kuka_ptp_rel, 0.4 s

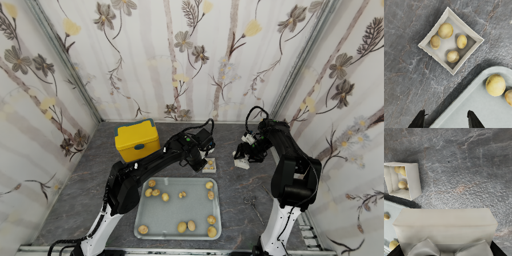R joints -10 118 101 -76 -25 -11, 391 -296 116, 2 43 -90, 0 -90 -43, 72. L joints -47 134 127 -66 1 1, 360 -79 105, 19 -20 -96, -76 -65 -2, 43. Camera -44 -50 803, 68 0 -73, 1 -100 1

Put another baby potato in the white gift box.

R: GRIP(69.2)
L: PTP_REL {A1 -1.25, A2 -5.05, A3 -6.16, A4 -5.12, A5 0.07, A6 -0.19}
L: GRIP(43.5)
